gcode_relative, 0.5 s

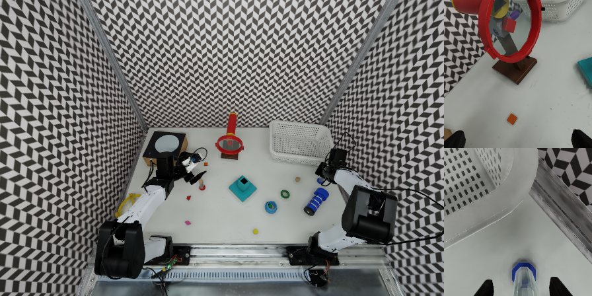R 352 -455 77, 46 -35 -82, -61 -79 -1, 49. L 347 180 172, 65 -64 -42, -76 -55 -35, 93. Camera -118 68 881, 62 0 -79, 0 -100 0

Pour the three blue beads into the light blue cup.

T1 G91 G1 X0.5 Y-0.8 Z-1.7 A-0.3 B0.6 C0.0 S50.2
